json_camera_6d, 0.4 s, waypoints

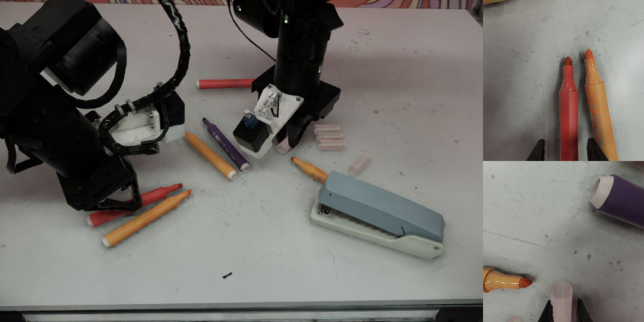R 69 -34 590, -2 70 71, -80 -44 41, 20. L -138 38 491, 29 50 82, 50 65 -58, 31. Camera 411, 3 -70 -71
{"right": {"position": [0.069, -0.034, 0.590], "rotation": [-0.603, 0.561, -0.567, -0.798, -0.443, 0.409], "gripper": 0.020}, "left": {"position": [-0.138, 0.038, 0.491], "rotation": [0.817, -0.574, 0.064, 0.500, 0.647, -0.576], "gripper": 0.031}}

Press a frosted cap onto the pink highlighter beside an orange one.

{"right": {"position": [0.071, -0.031, 0.590], "rotation": [-0.603, 0.556, -0.572, -0.798, -0.438, 0.414], "gripper": 0.016}, "left": {"position": [-0.142, 0.052, 0.497], "rotation": [0.829, -0.546, 0.122, 0.503, 0.631, -0.591], "gripper": 0.029}}
